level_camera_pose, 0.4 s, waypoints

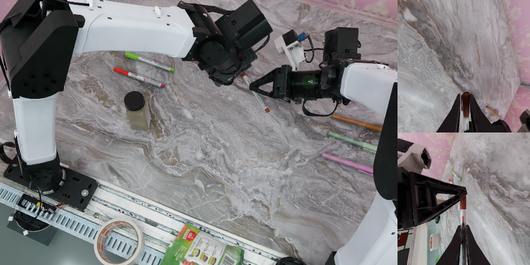R 128 614 411, -82 50 29, 57 77 28, 9. L 88 613 465, 31 84 45, 78 -50 39, 14. Camera 703, 0 90 44, 100 0 0
R532653353418550529557577528009 L522653366531584545578450539014

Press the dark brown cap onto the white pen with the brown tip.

R531649359418547534557573537000 L526653360536585538578450538000
